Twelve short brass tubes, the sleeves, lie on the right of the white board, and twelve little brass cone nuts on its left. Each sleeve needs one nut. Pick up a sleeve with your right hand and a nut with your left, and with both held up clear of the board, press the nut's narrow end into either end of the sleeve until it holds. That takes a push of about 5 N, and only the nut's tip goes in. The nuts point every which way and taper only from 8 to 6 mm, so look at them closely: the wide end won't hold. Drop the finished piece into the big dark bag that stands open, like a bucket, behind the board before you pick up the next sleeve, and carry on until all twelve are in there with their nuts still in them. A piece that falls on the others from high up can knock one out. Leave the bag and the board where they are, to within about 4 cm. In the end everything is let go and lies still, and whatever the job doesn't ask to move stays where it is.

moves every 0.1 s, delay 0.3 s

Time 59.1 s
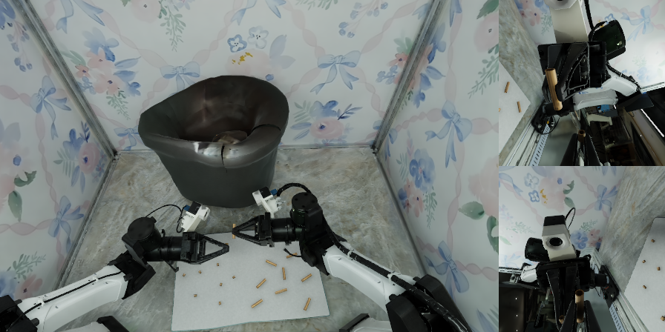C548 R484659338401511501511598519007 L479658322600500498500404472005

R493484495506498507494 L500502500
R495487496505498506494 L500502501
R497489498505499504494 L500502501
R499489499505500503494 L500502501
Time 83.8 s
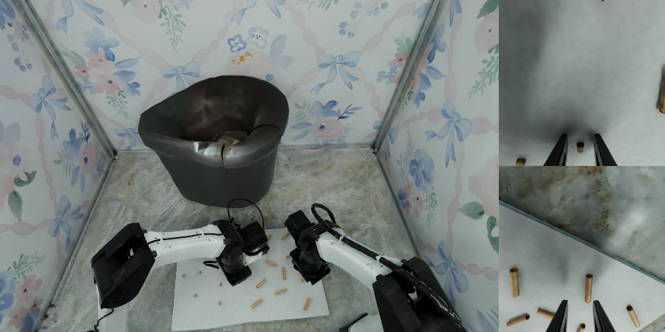C548 R534710327495600500549503413024 L478718328500600501552500415025

hold
hold
hold
hold
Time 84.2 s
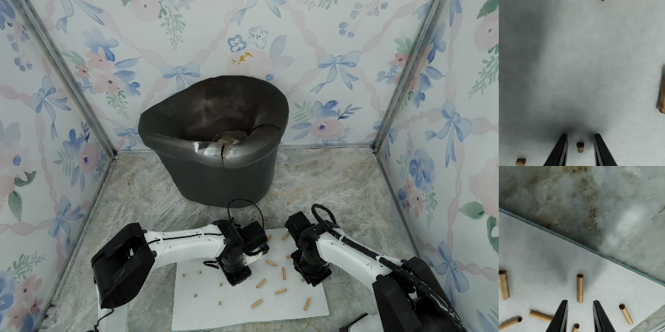C548 R534710325496600498549500413024 L478718328500600501552500415025

R501504501
R501507502
R501508503
R499509505
R499510506
R499510506
R499507506
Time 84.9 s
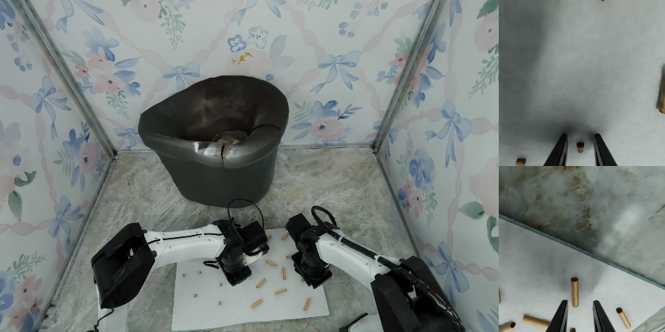C548 R535711324497600497548499412024 L478718328500600501552500415025

R499504506
R499502506
R499502505
R499501505
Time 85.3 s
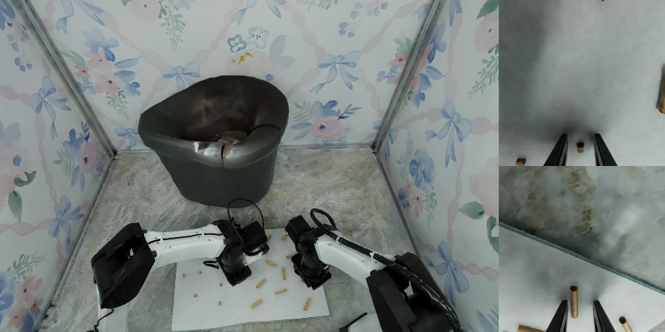C548 R535714324497600497548499412024 L478718328500600501552500415025

R500501504
R500501503
R500501503
hold
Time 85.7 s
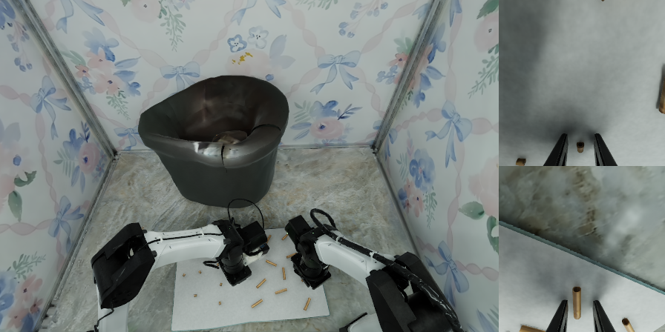C548 R535714325497600498548499412024 L478718328500600501552500415025

hold
hold
hold
hold
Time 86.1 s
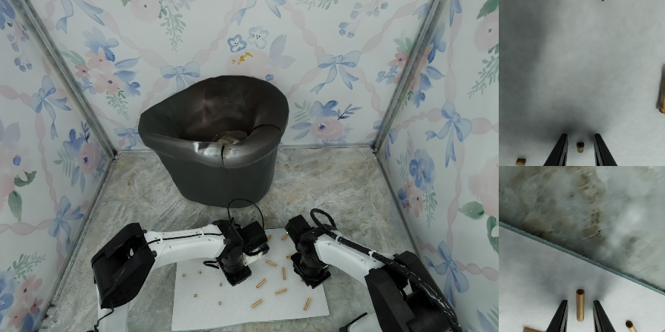C548 R535714326496600498548500412024 L478718328500600501552500415025

R500500500500501500475 L500500499500501500481
R500500499500501500475 L500500499500501500481
R500500499500501500492 L500500500500500500491
R500500499500501500494 L501497501
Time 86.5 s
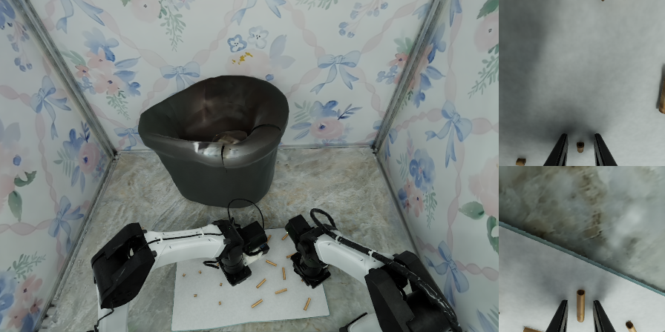C548 R535714326496600498548500413016 L478718328500600500552500415020

R500500499500501500494 L501497500
R500500499500501500494 L501497501
R496482499504496505494 L500478501498498493507
R491465500508492510494 L500459501495495486500
R485456499512488515494 L499447502493493480500
R480456498513485518494 L504439505493491474500
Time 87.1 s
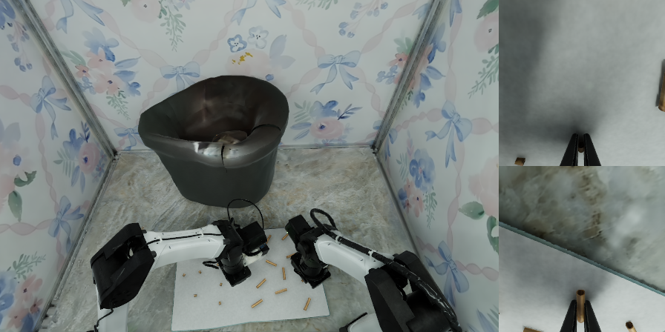C548 R535714326496600499548501412006 L477718327500600500552500415006

R476462498512484519494 L507443504492492471500
R474466497512483519494 L506451500491492471500
R472468498513482519494 L507455500490493471500
R471469498514482519494 L510455502491493470500
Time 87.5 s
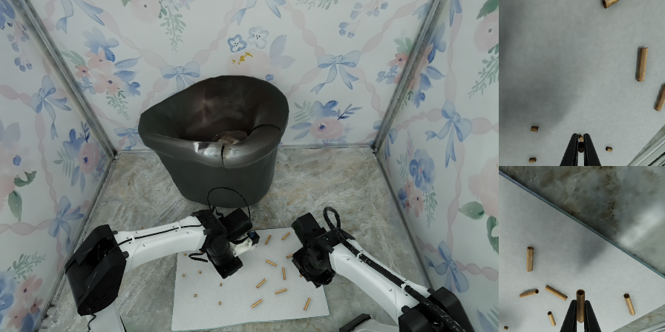C548 R532703326483598511554519418006 L474707328515599494558487420006

R470472497514481520494 L512452504493493469500
R469472498514481520494 L513450505494493468500
R466470499516481521494 L514449505494493467500
R465468500517481522494 L514448507494492467500
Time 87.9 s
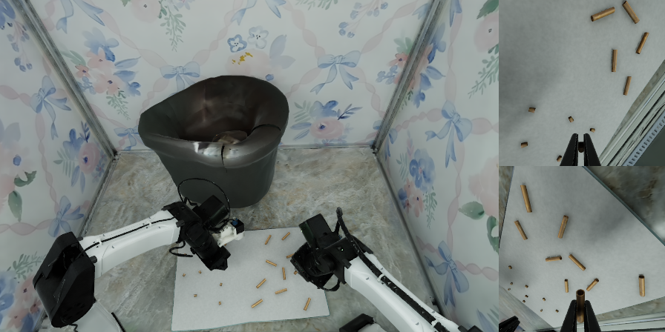C548 R527695325466592520560538430006 L471698327536592486561465429006

R464467500518481522494 L514448508494492467500
R463465499519480522494 L514447508494492467500
R461464499519480522494 L515445509494492466500
R461463499520480523494 L514444510495492466500
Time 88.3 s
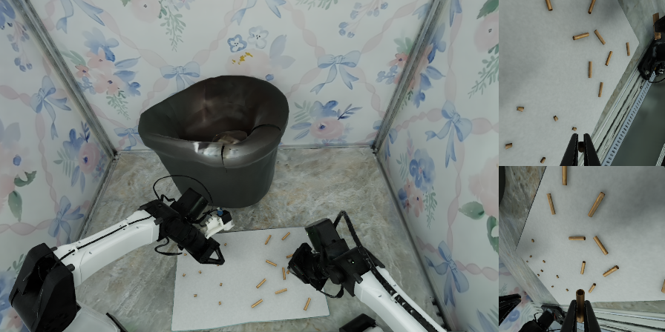C548 R520689324448582525561556443006 L471690328558579482557445439006

R461462499521480523494 L514443510495492466500
R461460498521480524494 L513442511496492466500
R461458498522480524494 L513441511496492466500
R461456497523480525494 L512439512497492466500
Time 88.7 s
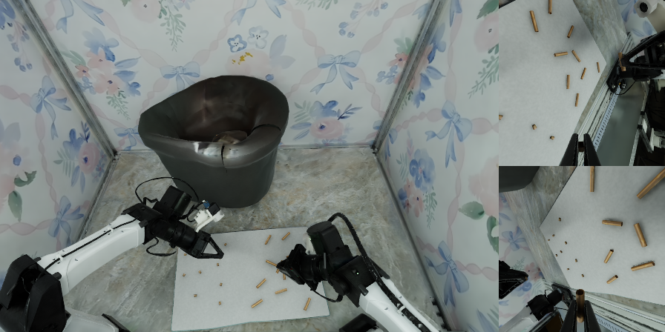C548 R512684323432568526557572460006 L472682329578561483547426452006

R461455496524480525494 L513437511497492466500
R461453495524480525494 L513435510498493466500
R462451495524480526494 L516432506500493466500
R462451495524480526494 L519430501501493467500
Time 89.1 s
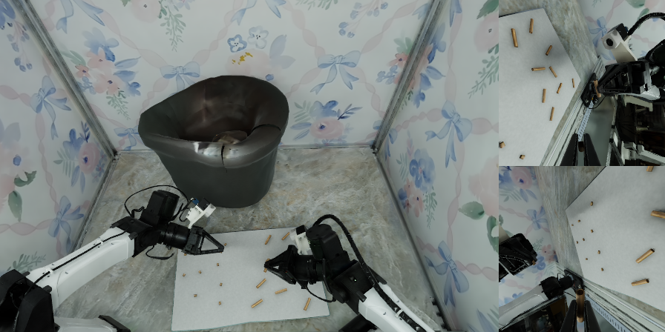C548 R504679323417552523547585478007 L474675330592538489533412466006

R464452496523481525494 L516435500505496473500
R466452495522483524494 L511441501508498480500
R472452495520485522494 L504449505511498485500
R477453495519487520494 L502460503510498489500
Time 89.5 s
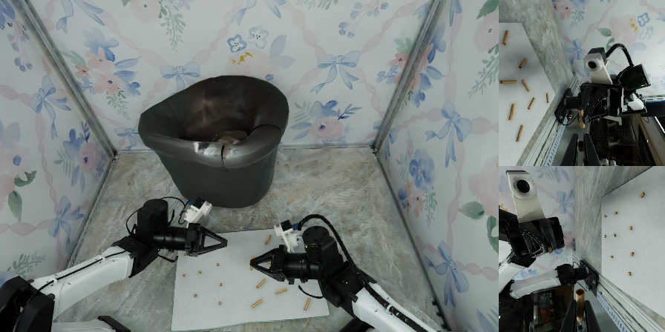C548 R494673322407532516532595498007 L477668331599516496515403480005

R482458496517489517494 L501467502510499491500
R484463496515490514494 L501470502509499493500
R486465495513491513494 L500474501509500494500
R487465495512492512494 L501480501507500495500
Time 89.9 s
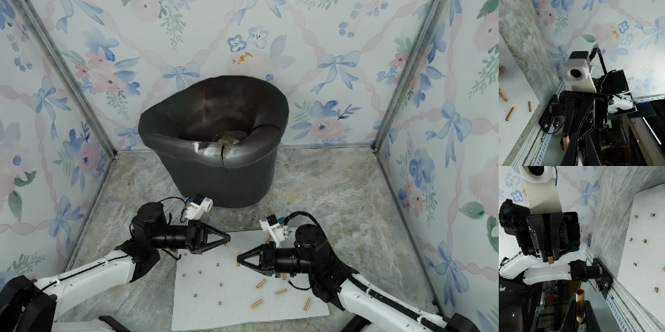C548 R486668324402518509519598510007 L479662331600506498506402480005

R488465496512492511494 L501485501505500497500
R488465496512492511494 L501492501503500498500
R489465497512493511494 L501496500
R491468495511493510494
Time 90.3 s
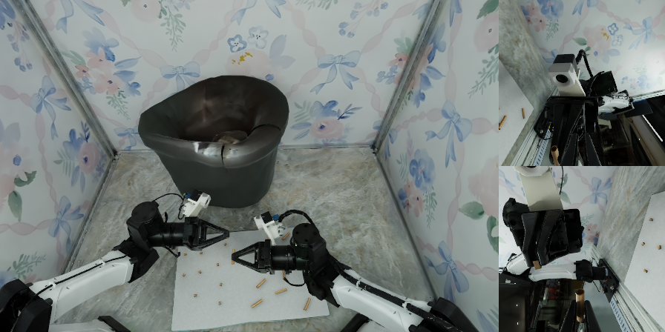C548 R483666324401512505513598515007 L479656331600501499501403474005

R493471494510494509494
R494472494510495508494
R495474494509495507494
R495476494508495506494
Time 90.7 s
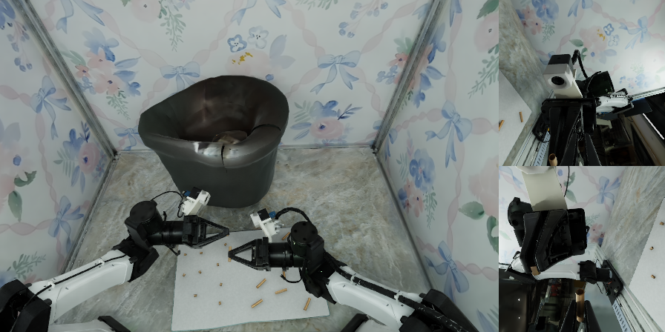C548 R482664325400508504509598518007 L479654332600500499500404472005

R495476495508495506494
R496479495508496505494
R498486497505497504494
R499494498503499502494
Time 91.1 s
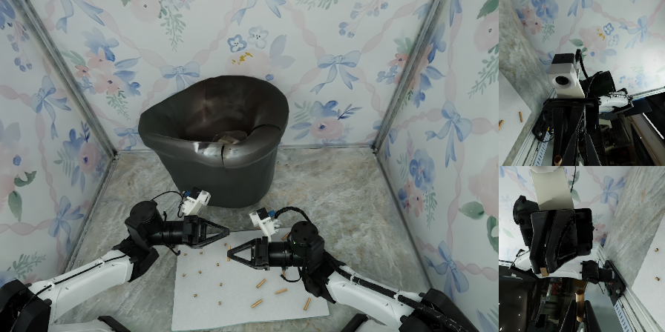C548 R481662324400506502506598520007 L480654331600500499500404472005

hold
hold
hold
R500502501
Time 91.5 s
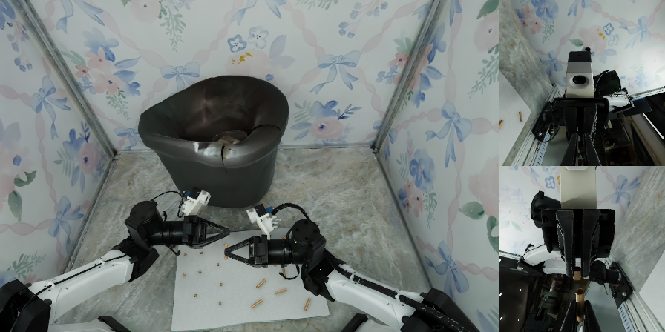C548 R480657323400502499501597526007 L480654331600500499500404472005

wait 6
R501501502
R502501504
R502500506
R503499507
R503497507
R503496506
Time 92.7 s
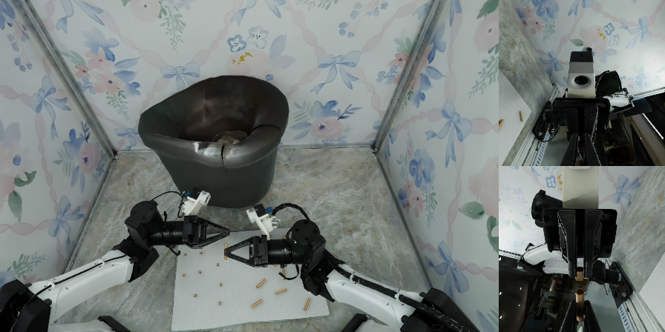C548 R480657323400502499501597526007 L480655331600500499500404472005

R502497504
R502498504
R502498504
R501498503
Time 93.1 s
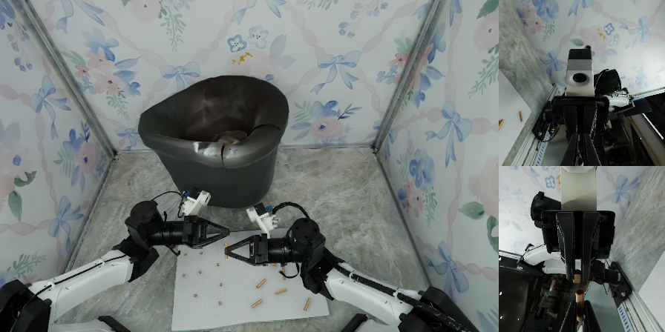C548 R480657324400502498501597526007 L480655331600500499500404472005

hold
hold
hold
hold
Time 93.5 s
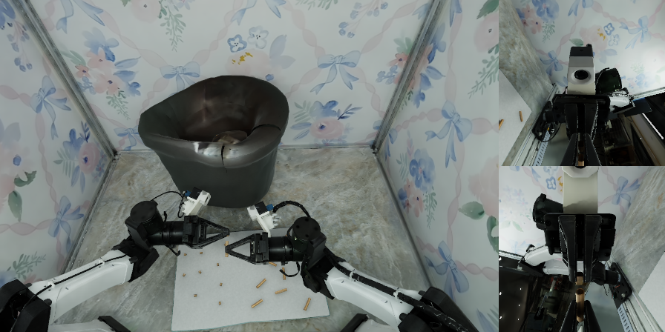C548 R480657325400501499501596526007 L480655331600500499500404472005

R501501503
R501500506
R501499507
R500499504
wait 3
